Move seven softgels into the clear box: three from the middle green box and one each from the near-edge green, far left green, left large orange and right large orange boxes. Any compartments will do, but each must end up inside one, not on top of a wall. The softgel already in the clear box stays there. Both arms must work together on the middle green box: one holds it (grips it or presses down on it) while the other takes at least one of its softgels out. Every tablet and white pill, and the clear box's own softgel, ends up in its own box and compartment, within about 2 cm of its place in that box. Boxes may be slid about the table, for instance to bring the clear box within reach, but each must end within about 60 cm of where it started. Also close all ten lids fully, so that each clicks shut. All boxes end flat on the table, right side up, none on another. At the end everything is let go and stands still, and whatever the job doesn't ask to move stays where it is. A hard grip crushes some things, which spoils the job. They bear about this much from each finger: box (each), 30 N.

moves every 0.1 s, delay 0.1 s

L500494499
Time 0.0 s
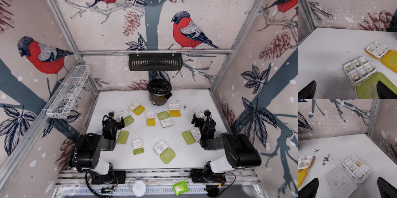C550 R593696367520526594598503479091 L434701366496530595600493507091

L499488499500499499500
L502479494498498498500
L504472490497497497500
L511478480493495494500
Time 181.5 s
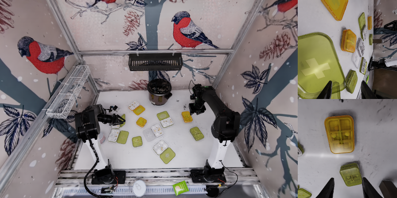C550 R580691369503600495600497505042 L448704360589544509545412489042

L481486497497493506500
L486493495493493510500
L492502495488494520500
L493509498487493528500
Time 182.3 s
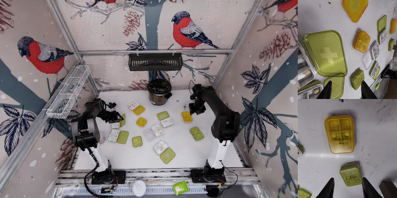C550 R580691369503600495600497505042 L446700360561578511579438500042

L486500518497489546500
L486496520499489547500
L487494518500488546500
L488493517500488546500
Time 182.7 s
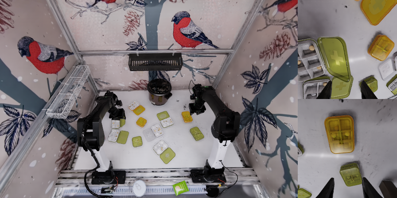C550 R580691369503600495600497505042 L448698365524596512597475502042

L490497514498488545500
L491503511496488544500
L492508506495490539500
L492507503495492534500
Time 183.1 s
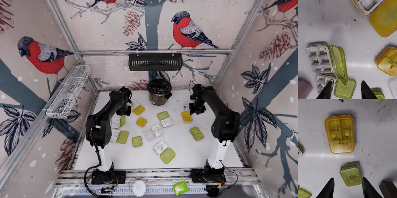C550 R580691369503600495600497505042 L453696369488599511599511506042

L492505500495494525500
L493503499496496518500
L491503498497497513500
L490503499498498510500
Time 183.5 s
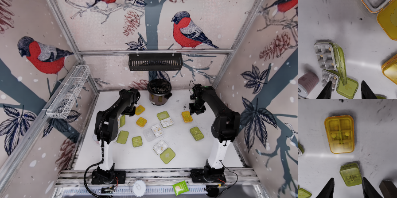C550 R580691369503600495600497505042 L455697369473596507596526508042

L491504501499498508500
L492504502499498507500
L493504502499498507500
L493504503499498507500
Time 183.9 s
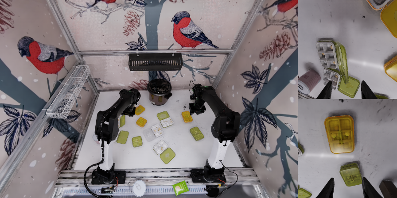C550 R580691369503600495600497505042 L454696369471596506596528508042

L494504502499499506500
L496502501500499504500
L498500500
hold
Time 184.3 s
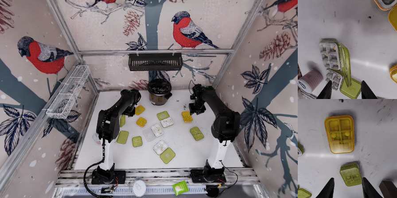C550 R580691369503600495600497505042 L452698369466594505594533509042

hold
hold
hold
L500504497500497499500
L499508495500495499500
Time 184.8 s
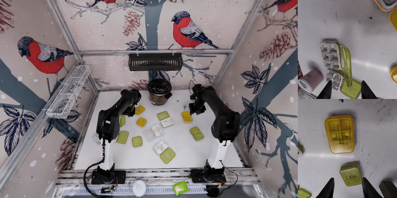C550 R580691369503600495600497505042 L452698370466594506594533510042

L496515494497494500500
L493522494495495501500
L490527496493495501500
L488531496491496502500
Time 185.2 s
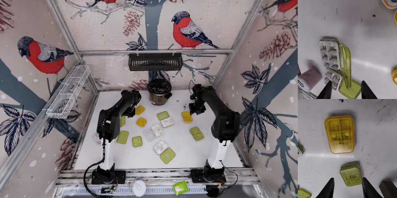C550 R580691369503600495600497505042 L452701368465593502593535512042

L487526496493496501500
L487520497495496500500
L486508497498496499500
L486501497500495499500
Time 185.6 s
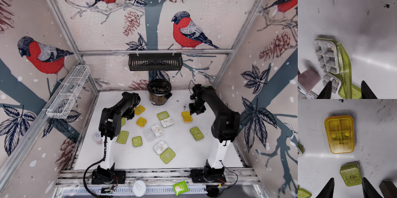C550 R580691369503600495600497505042 L449706368463593495592537513042

L485498496500495499500
L485493496502495498500
L484489496503495498500
L484486495504495498500
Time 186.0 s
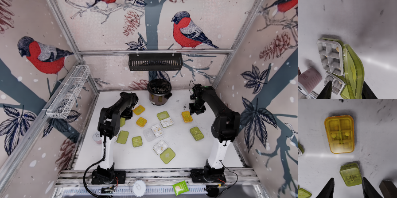C550 R580691369503600495600497505042 L445707367463592492591538516042

L483482497505495497500
L481480497506494497500
L478483496505493498500
L477486495504493498500
